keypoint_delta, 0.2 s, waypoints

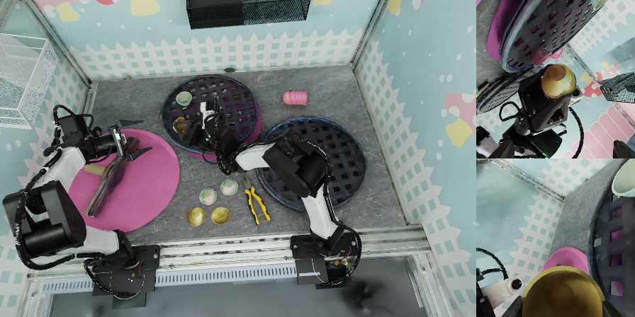R -199 761 511, -81 19 56, 41 86 30, 59. L -308 721 455, 82 30 48, -19 -65 73, 79. Camera 899, -2 89 46, 100 2 0

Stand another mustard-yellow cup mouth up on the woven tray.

R542476544517592505550538507 L502498494505493498506497490
